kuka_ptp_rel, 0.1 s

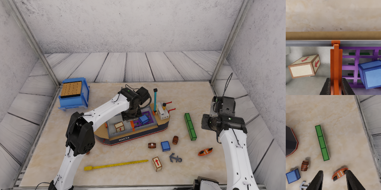R joints -13 62 60 -55 1 0, 267 -369 201, 54 -13 -83, -23 -97 0, 41. L joints -44 130 120 -75 -13 -59, 363 12 104, 23 9 -97, 27 -96 -3, 15. Camera -136 -49 865, 66 -1 -75, -2 -100 -1

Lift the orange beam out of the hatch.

R: GRIP(42.2)
L: PTP_REL {A1 0.03, A2 -0.04, A3 -0.23, A4 0.32, A5 0.01, A6 0.04}
L: GRIP(0.0)
